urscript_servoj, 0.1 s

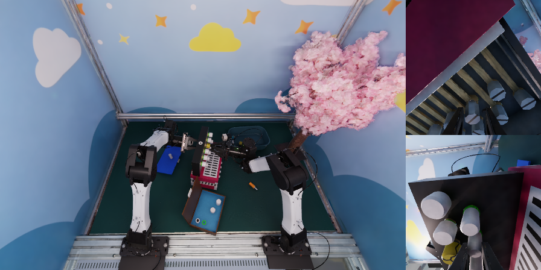R joints 22 122 61 63 -56 96, 414 6 164, 22 97 2, -9 4 -100, 18. L joints -8 130 100 -44 84 -66, 426 71 170, -12 -99 -10, 75 -15 65, 27. Camera -131 65 903, 65 -1 -76, -1 -100 1
servoj([0.3806, 2.1361, 1.0610, 1.1033, -0.9840, 1.6728]) # right
rq_move(207) # right
servoj([-0.1412, 2.2628, 1.7467, -0.7643, 1.4638, -1.1538]) # left
rq_move(182) # left

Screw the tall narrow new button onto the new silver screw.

rq_move(255) # right
servoj([-0.1409, 2.2649, 1.7512, -0.7718, 1.4600, -1.1467]) # left
rq_move(188) # left
